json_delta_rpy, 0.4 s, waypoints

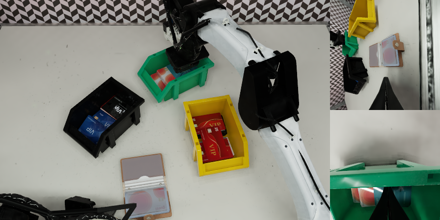R 509 -50 37, 24 13 -96, 48 -88 0, 0. L 89 112 63, 58 -49 -65, -76 -4 -65, 0. Camera -122 -3 715, 58 0 -81, 0 -100 0

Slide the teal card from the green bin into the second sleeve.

{"right": {"position": {"x": -7.4, "y": -5.4, "z": 22.0}, "rotation": {"roll": 0.1, "pitch": 0.0, "yaw": -0.1}, "grip": 0.44}, "left": {"position": {"x": 0.0, "y": 0.0, "z": 0.1}, "rotation": {"roll": 0.0, "pitch": -0.1, "yaw": 0.1}}}
